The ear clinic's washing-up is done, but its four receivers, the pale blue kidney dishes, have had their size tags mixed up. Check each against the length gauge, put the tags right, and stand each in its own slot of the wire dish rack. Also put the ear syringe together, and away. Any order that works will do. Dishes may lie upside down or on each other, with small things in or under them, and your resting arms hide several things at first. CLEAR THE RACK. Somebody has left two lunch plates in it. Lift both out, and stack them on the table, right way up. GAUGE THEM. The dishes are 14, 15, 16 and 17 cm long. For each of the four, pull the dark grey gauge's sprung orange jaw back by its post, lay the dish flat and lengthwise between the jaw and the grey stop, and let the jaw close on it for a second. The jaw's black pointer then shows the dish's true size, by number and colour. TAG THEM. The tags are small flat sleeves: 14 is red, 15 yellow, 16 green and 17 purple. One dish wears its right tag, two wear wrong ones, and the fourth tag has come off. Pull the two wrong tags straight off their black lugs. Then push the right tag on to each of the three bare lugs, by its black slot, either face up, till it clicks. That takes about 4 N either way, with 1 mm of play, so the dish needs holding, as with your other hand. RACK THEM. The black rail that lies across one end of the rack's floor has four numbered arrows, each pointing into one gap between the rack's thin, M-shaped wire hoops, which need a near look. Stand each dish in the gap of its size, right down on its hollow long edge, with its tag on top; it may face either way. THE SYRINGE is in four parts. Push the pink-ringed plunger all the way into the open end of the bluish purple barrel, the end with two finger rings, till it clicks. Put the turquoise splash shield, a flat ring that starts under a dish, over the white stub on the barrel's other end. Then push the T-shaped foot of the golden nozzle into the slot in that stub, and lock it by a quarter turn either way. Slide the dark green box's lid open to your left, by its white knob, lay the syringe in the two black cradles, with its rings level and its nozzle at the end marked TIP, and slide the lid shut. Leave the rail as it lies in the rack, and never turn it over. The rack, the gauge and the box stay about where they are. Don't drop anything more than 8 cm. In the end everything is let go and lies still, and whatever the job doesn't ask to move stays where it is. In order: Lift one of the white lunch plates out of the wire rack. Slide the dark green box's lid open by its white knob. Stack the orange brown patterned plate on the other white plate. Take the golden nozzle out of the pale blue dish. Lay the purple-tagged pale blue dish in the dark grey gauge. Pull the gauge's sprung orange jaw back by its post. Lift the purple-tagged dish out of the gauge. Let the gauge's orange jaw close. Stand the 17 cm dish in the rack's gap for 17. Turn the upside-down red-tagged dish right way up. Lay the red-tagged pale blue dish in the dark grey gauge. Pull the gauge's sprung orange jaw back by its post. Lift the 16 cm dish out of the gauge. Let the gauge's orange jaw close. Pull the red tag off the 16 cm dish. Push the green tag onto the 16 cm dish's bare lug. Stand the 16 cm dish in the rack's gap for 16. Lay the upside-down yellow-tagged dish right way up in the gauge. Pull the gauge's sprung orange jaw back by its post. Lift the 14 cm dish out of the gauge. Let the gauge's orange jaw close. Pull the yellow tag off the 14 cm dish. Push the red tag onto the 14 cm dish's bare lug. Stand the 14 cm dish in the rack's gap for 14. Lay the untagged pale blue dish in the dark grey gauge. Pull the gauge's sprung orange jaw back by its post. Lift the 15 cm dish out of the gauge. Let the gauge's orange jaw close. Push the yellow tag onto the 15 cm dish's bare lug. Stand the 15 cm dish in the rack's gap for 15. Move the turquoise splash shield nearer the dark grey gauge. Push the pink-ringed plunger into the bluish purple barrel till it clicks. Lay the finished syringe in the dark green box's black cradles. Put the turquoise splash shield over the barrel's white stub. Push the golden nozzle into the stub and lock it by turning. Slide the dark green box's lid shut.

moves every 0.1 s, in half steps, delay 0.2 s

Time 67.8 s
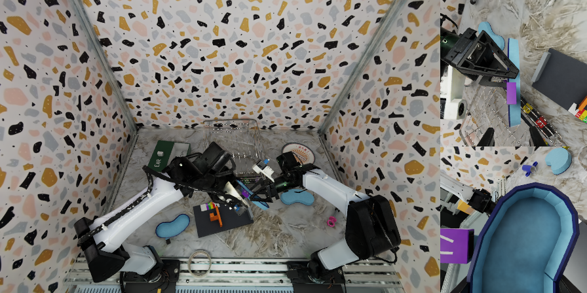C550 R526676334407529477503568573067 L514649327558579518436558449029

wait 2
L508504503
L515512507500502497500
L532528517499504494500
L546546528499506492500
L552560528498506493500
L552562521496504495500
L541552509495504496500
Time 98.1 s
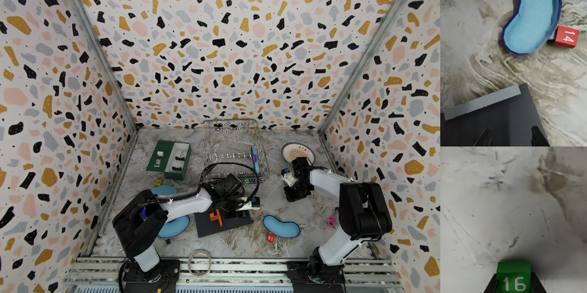C550 R588720352494600507593503537024 L523699328560580500494505400034

R505392471488448499490 L365472468496486454505
R504376478493408499490 L378484451502486451507
R507386478494380501490 L393488445506486449500
R508428476494368501490 L426498455507488465500
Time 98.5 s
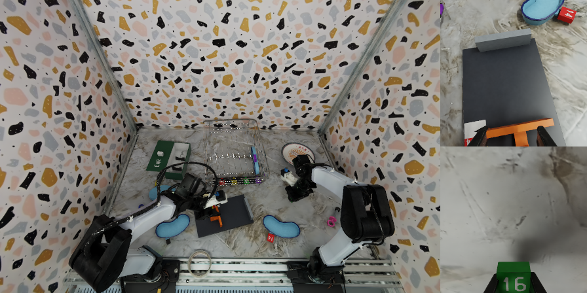C550 R589712350494600503587504549024 L496697328573568508511501401042

R508458481496362502490 L448504469504488478500
R505482494502364504490 L481498482501498488500
R505494506508366506490 L497496485499504492500
R503524515509372507490 L505494486496506495500
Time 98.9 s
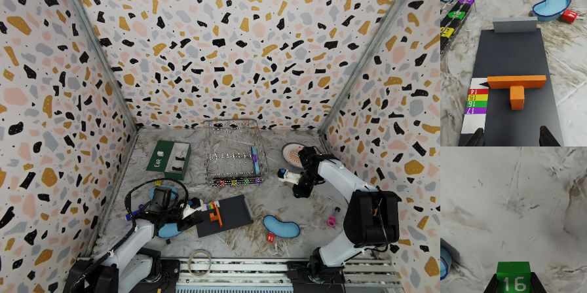C550 R589702351494600498545505589024 L481699323580556522525502403046

R504552518511378506490 L507496485496506495500
R502562507504416505490 L505498486494506495500
R502558494496452505490 L505498486494506495500
R500530497496478505490 L504498488495504496500
